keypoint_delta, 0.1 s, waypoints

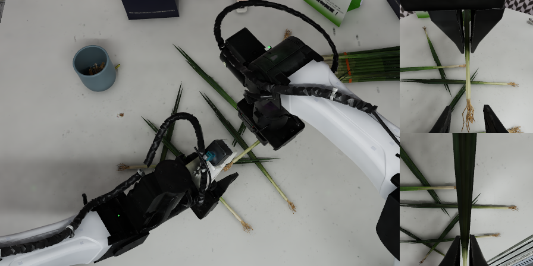R 78 755 280, 0 100 -2, 61 -1 -79, 7. L 1 772 221, 68 52 52, 61 0 -79, 40. Camera 876, -5 93 35, 100 6 0

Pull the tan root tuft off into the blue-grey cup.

R501498500502500497497501504 L500494500507492501501492507
